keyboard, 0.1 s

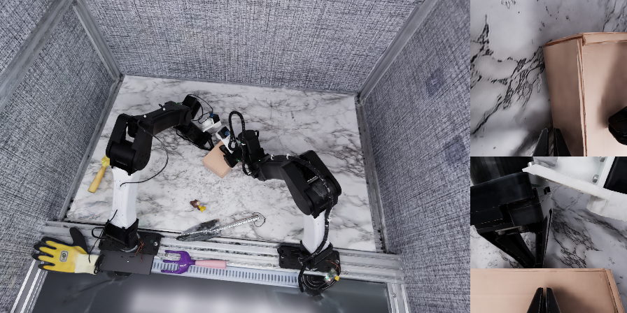R -36 862 483, -66 53 53, 63 1 78, 4. L -82 897 502, 59 79 -18, 57 -56 -61, 6. Camera 915, 1 89 46, 100 -2 0

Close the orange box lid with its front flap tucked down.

R> x1 L> x1
